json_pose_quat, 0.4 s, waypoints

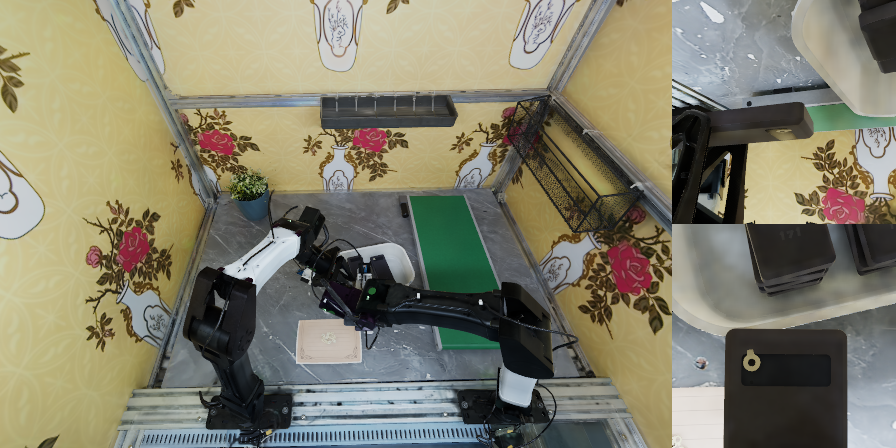R 215 18 113, 46 -4 -89, -4 -100 3, 47. L 269 56 164, -20 -71 -67, 96 -29 2, 20. Camera -119 85 871, 64 0 -77, -2 -100 -2
{"right": {"position": [0.215, 0.018, 0.113], "rotation": [0.019, 0.971, -0.018, 0.238], "gripper": 0.047}, "left": {"position": [0.269, 0.056, 0.164], "rotation": [0.250, 0.738, 0.540, -0.319], "gripper": 0.020}}

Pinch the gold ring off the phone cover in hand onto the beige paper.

{"right": {"position": [0.216, 0.010, 0.129], "rotation": [0.014, 0.966, -0.036, 0.255], "gripper": 0.003}, "left": {"position": [0.263, 0.034, 0.160], "rotation": [0.250, 0.724, 0.548, -0.337]}}
